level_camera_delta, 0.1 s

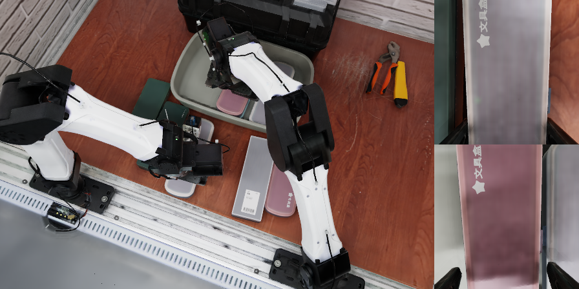R 55 848 548, 14 95 29, 93 -3 -37, 87. L -76 876 336, 7 95 32, 96 3 -28, 74. Camera 898, 0 91 41, 100 0 0

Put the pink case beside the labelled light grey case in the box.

R513457486501499501501 L489457491502498502488
